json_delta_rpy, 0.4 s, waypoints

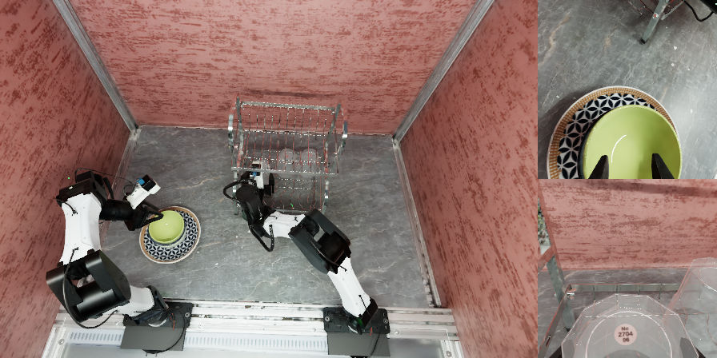R 463 9 121, 98 -13 -12, -12 -99 7, 71. L 263 319 181, 28 -61 -74, -73 -64 25, 29. Camera -81 -11 991, 51 -1 -86, 3 -100 3

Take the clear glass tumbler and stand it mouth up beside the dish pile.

{"right": {"position": {"x": -58.7, "y": -4.9, "z": 40.9}, "rotation": {"roll": 4.6, "pitch": -0.1, "yaw": 9.6}, "grip": 0.32}, "left": {"position": {"x": -21.5, "y": -80.1, "z": 26.5}, "rotation": {"roll": -12.4, "pitch": -12.4, "yaw": -0.1}, "grip": 0.32}}
